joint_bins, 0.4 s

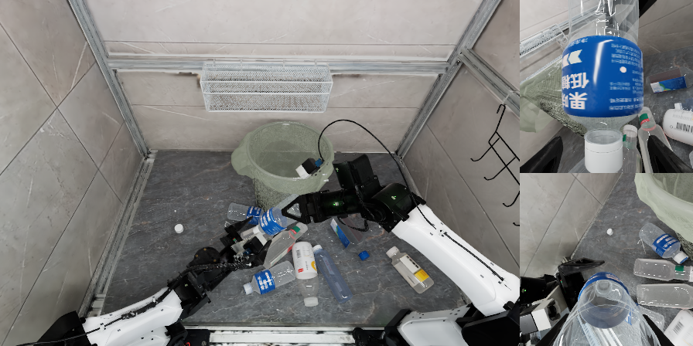R joints 37 79 80 -45 -31 21, 251 -16 301, 20 79 -58, 56 -58 -59, 61. L joints -46 54 13 38 -4 31, 237 72 211, 74 -68 -5, -60 -62 -50, 77. Camera -115 74 874, 65 -1 -76, 0 -100 1

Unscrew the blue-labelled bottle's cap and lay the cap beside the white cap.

128 128 128 128 128 128 60 128 127 128 128 128 128 104
